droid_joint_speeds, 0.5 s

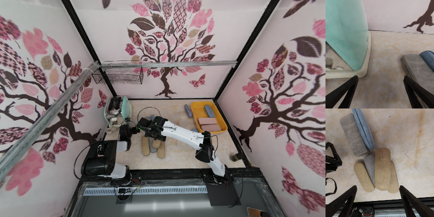R joints 65 129 130 -81 14 78, 237 103 156, 29 5 -96, -23 -97 -12, 92. L joints 3 89 20 44 2 -2, 375 317 71, 90 1 -43, 3 -100 4, 94. Camera -57 60 801, 64 -1 -77, -2 -100 -1

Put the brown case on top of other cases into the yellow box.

[0.01, 0.10, -0.53, 0.45, 0.27, -0.03, 0.02, 0.00, 0.00, 0.00, 0.00, 0.00, 0.00, 0.00]
